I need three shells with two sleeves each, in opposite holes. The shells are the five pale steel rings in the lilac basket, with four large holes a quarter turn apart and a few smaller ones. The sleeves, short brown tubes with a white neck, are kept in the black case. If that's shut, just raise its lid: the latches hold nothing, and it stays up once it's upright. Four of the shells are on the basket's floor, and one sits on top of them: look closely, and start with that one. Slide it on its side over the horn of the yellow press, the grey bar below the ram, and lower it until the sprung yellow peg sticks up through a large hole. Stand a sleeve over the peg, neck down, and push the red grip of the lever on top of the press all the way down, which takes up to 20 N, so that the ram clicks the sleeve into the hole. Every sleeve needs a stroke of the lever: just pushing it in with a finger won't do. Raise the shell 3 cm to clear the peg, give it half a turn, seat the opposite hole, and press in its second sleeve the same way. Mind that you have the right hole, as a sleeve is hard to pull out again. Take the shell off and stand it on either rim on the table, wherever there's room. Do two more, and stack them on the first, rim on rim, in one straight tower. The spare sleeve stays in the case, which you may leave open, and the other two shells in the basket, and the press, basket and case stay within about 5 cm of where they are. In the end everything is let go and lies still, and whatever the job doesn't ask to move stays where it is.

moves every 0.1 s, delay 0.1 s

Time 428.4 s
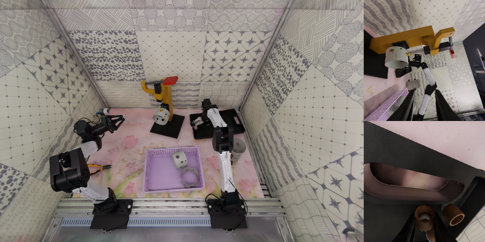C551 R537721424489596527457471585027 L413654384583494556506402481032

R500499500500500500475
R500499500500500500475
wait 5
R501492497501500500490
R502485496
R496468489502504506490
R490450484502507512490
R477437484504510519490
R466427491507512525490
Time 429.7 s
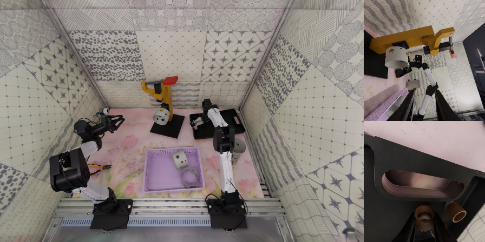C551 R537717421487596526462471588027 L413654384583494556506402481032

R456433492506512528490
R450441492505512529490
R448447493504512530490
R449447492504512531490
R451442495506512532490
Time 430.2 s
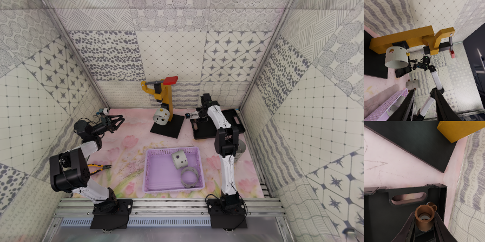C551 R520697417464587534488459591027 L413654384583494556506402481032

R451437497507513532490
R451434498509513532490
R451435498509512533490
R451439497509512533490
R453439498509512533490
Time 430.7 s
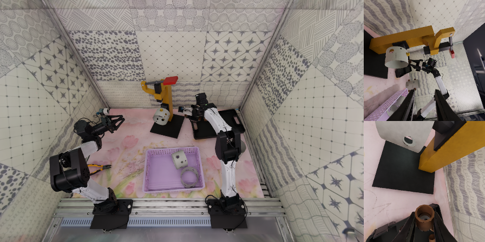C551 R504684414447572544515457589027 L413654384583494556506402481032

R455441497509512533490
R455441496510512533490
R457442495510512534490
R458442495511512534490
R461443496511514534490
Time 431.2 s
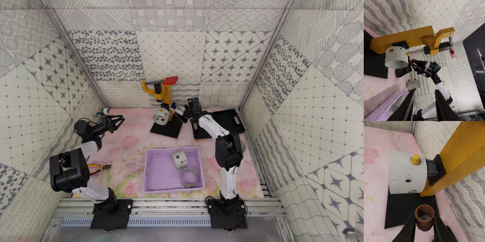C551 R484675409433550554543466584027 L413654384583494556506402481032

R464444496512515534490
R466446495511515534490
R468447494512516535490
R470448494511516535490
R471450494511516536490
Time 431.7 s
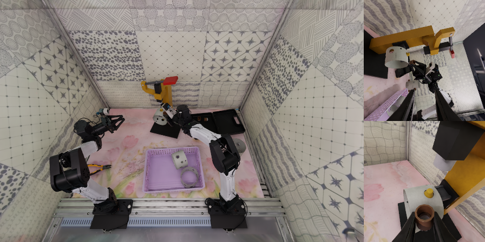C551 R468671405430530565562479576027 L413654384583494556506402481032

R473457495509515533490
R477470497507513529490
R485484500505511522490
R492491507504507515490
R496491512504505511490
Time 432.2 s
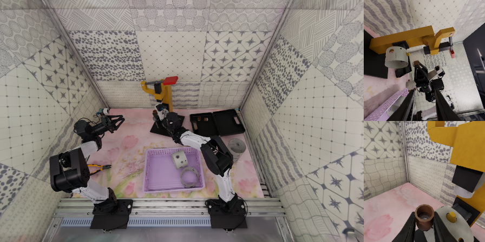C551 R454664401433507574574496567027 L413654384583494556506402481032

R497488514505503508490
R496483513506502507490
R497481510506501506490
R497482509506501506490
R496485508505501505490
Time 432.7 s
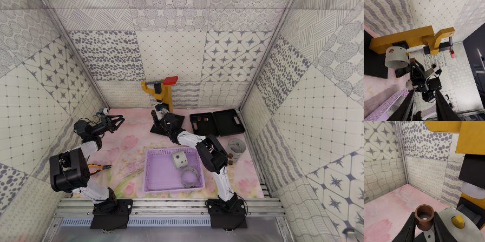C551 R451666405434505575575499566027 L413654384583494556506402481032

R496488508504500504490
R496490507504500504490
R498490504504500503490
R500490503504501503490
R501490502503501503490
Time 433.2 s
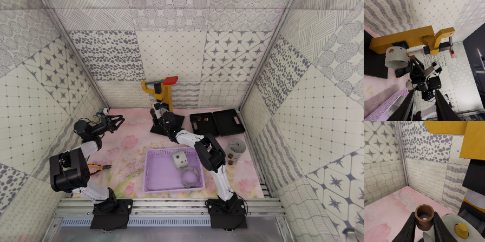C551 R449666407434504575575500566027 L413654384583494556506402481032

R501489502504501503490
R501490502504500503490
R501490502504500503490
R501489501504500503490
R502489502503501503490
R502490501503501502490
R502493501
R501496501
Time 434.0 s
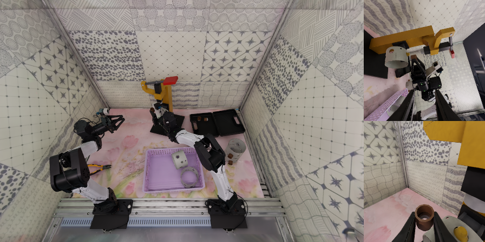C551 R449664407434501575575500566027 L413654384583494556506402481032

hold
hold
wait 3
R504501505
R507501509500502500490
R513502517500503500490
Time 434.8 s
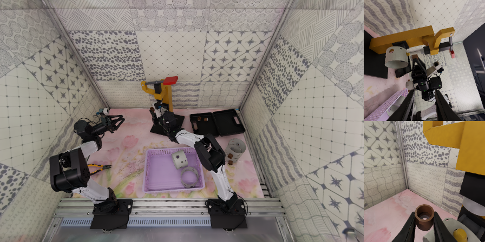C551 R449663407434499575575500566027 L413654384583494556506402481032

R518505523500505500490
R520508525500505500490
R520509518499505499490
R517508511499503499490
R514506505499502499490
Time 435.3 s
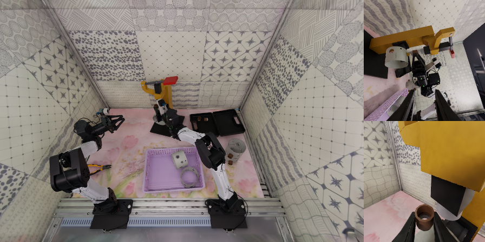C551 R455663414439498579579500561027 L413654384583494556506402481032

R513506504498502499490
R513507503498502499490
R513508501498502499490
R514508501497502498490
R515506501498502498490
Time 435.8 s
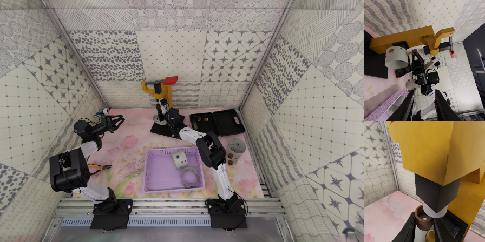C551 R458664416440499580580500560027 L413654384583494556506402481032

R513502500
R511501499
R508498497
R506497497
R506497497
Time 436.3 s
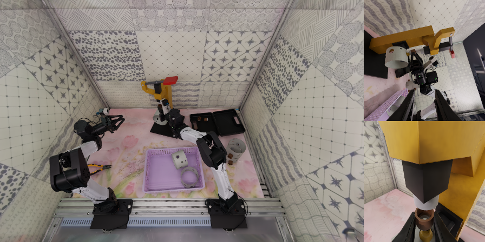C551 R460666417442501581581500558027 L413654384583494556506402481032

R506497497
R506495497
R505492498
R503494498
R501498499
